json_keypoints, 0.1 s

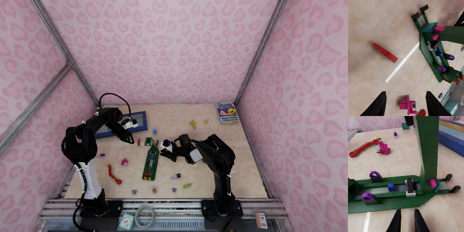R 293 8 39, 13 91 -39, 99 -16 -5, 19. L 351 209 87, -21 -48 -85, -57 -65 50, 56. Camera -114 -80 884, 64 1 -77, 0 -100 -2
{"right": {"points": [277.7, -101.9, 85.2, 274.2, 10.9, 39.9, 312.3, 4.6, 37.8]}, "left": {"points": [375.6, 266.3, 189.8, 329.1, 184.3, 106.5, 372.6, 233.1, 68.4]}}

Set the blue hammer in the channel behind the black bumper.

{"right": {"points": [262.3, -127.6, 115.3, 263.7, -17.5, 62.9, 305.3, -28.9, 58.0]}, "left": {"points": [375.7, 266.5, 189.9, 329.2, 184.4, 106.7, 372.7, 232.9, 68.7]}}
